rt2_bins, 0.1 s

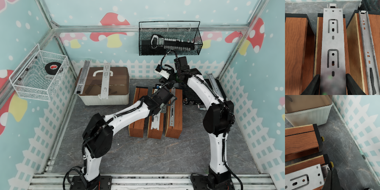R 529 -67 200, 44 58 -68, 88 -43 20, 0. L 375 -36 161, 63 -15 -76, -15 -99 7, 41. Camera -127 57 873, 63 -1 -78, 0 -100 1

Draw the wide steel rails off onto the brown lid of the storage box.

0 130 131 125 128 128 128 255 128 128 127 128 128 128 255
